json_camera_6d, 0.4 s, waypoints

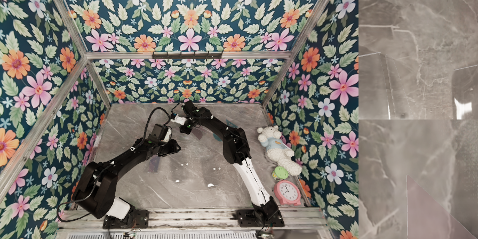R 16 68 1031, -41 42 81, 41 -71 58, 14. L -18 158 867, 55 24 80, 82 -34 -46, 45. Camera 902, -1 -62 -78
{"right": {"position": [0.016, 0.068, 1.031], "rotation": [-0.813, -0.569, -0.121, 0.410, -0.707, 0.576], "gripper": 0.014}, "left": {"position": [-0.018, 0.158, 0.867], "rotation": [-0.159, -0.912, 0.378, 0.820, -0.335, -0.464], "gripper": 0.045}}

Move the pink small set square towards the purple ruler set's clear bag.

{"right": {"position": [0.018, 0.086, 1.060], "rotation": [-0.812, -0.576, -0.093, 0.431, -0.701, 0.568], "gripper": 0.009}, "left": {"position": [-0.088, 0.165, 0.875], "rotation": [-0.054, -0.943, 0.329, 0.947, -0.153, -0.283], "gripper": 0.044}}
